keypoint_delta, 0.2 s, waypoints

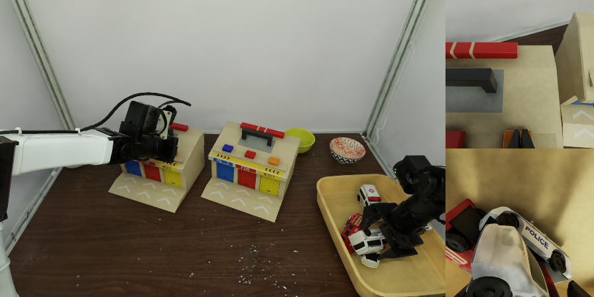R 365 604 400, -28 95 12, 22 19 -96, 74. L -143 507 638, 29 60 75, 93 -1 -36, 0. Camera 669, 0 63 78, 100 0 0

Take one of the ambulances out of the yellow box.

R499500501499499506500502498 L498520497495508495495508495
